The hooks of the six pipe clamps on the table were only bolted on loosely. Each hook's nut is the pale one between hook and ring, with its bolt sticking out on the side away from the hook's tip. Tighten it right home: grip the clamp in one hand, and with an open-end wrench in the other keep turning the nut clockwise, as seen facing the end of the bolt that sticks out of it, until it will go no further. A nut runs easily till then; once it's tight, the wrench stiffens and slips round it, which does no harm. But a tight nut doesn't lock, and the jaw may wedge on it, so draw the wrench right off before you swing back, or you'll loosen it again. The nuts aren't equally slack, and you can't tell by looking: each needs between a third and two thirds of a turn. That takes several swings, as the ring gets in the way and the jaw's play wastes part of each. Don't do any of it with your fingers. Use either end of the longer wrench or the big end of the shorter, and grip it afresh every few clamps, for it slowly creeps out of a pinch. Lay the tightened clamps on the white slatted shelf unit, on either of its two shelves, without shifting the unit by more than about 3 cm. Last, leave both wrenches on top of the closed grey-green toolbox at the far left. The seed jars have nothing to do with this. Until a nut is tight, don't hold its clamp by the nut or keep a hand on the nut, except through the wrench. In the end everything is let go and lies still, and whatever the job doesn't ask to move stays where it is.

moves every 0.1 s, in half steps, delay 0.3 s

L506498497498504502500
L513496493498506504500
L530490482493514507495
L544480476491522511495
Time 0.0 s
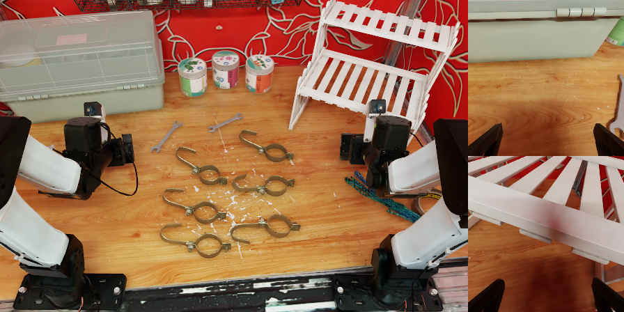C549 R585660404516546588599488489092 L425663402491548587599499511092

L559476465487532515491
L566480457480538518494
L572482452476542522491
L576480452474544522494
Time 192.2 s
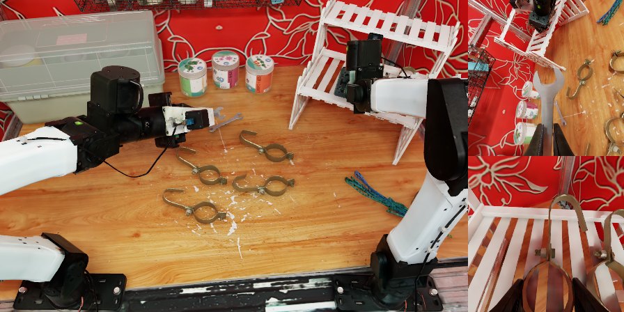C549 R581639431532551580593500462050 L487623384573534559512578439010

R506506497
R502508496
R500506498
R498506498
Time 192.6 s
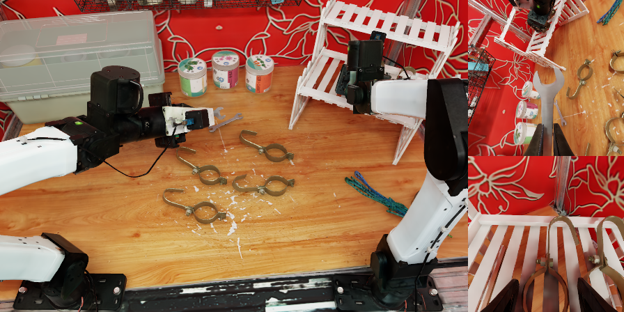C549 R583638432536547581591500460061 L487623384573534559512578439010

R498506498
R498504498
R498504498
R498504498
R498504498
R498504498
R498504498
R498504498
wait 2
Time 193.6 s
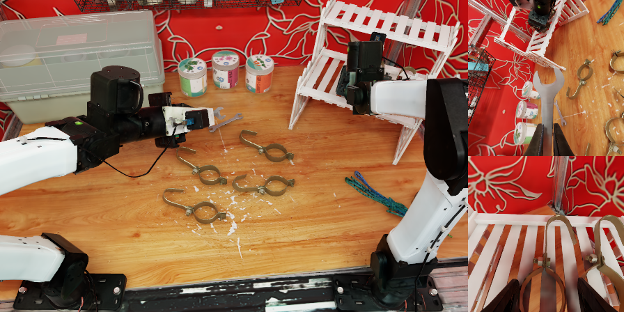C549 R583638432537547580591499459061 L487623384573534559512578439010

R498496498
R496490496
R489476483
R484462471
R474450448
R466442429508502503500
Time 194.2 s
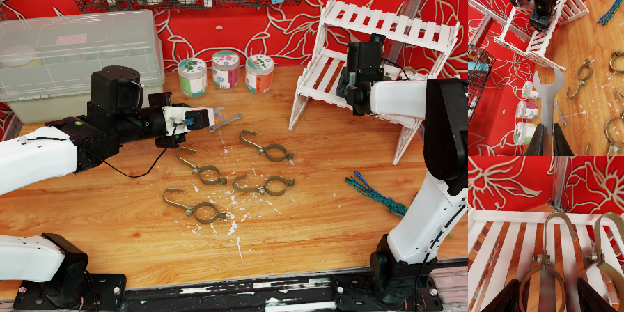C549 R583639431537549579591497459061 L487623384573534559512578439010

R470450431508504503500
R474462430506506502500
R474472426504508500500
R471478415502506500500
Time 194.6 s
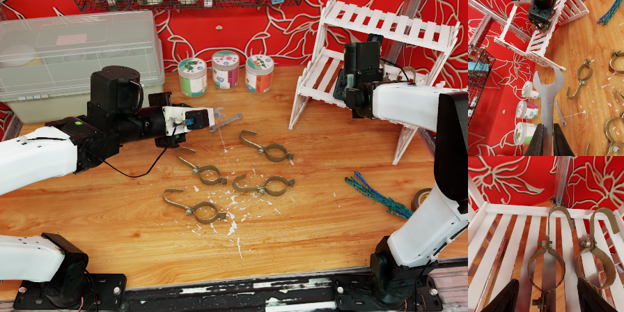C549 R579635423535549580592497461061 L487623384573534559512578439010

R481478436504506500500
R483478436504506502500
R479482432504504500500
R477486436504500500500
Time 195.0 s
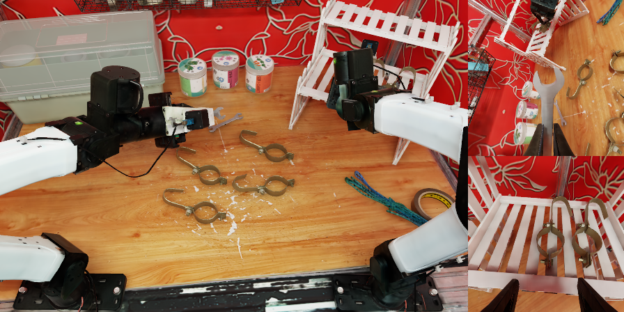C549 R572632412534549580593497463061 L487623384573534559512578439010

R478488444504492500500
R480494454502486500500
R473506464500474500500
R466510473500464498500
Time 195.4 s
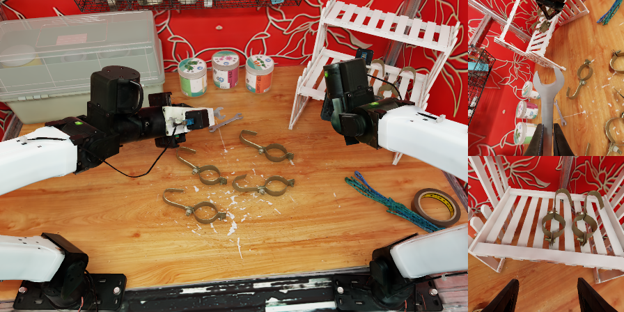C549 R567631403532549581594496465061 L487623384573534559512578439010

R461512481500454498500
R455506488502448500500
R450500494504444502500
R448498496504442502500
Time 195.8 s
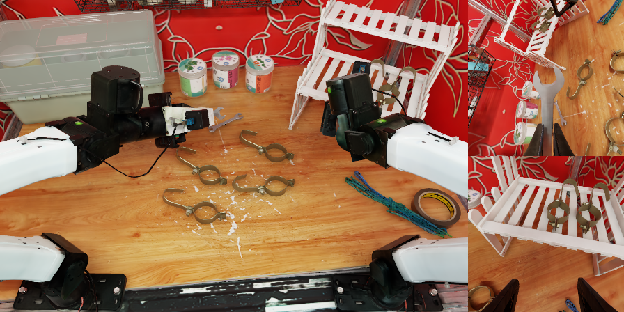C549 R565634396523551583597494476061 L487623384573534559512578439010

R446500494504438502500
R445500491504436502500
R448494494506442502504
R450488496508450505500
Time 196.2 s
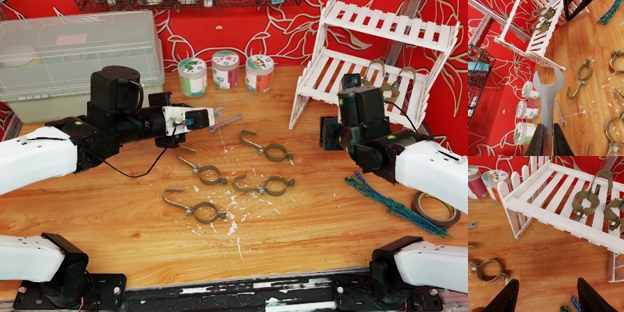C549 R560639393503555584600492501061 L487623384573534559512578439010

R454484496510456505500
R460484495510460505500
R464486495508460505500
R466484495508462503500
